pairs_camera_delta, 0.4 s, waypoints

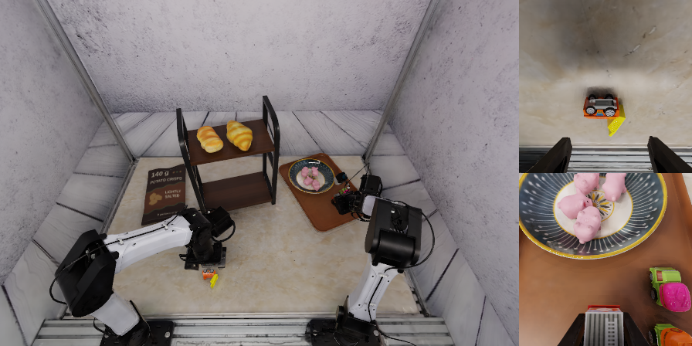R 315 112 1012, -27 2 96, 92 -28 26, 30. L -165 304 813, 2 72 69, 100 -4 2, 69. Camera 886, -1 -66 -75

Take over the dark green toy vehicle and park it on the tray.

R: position x=+1 y=+11 z=+5 rotation rx=-0.8 ry=+0.9 rz=-0.6 grip=-11 | L: grip=+1
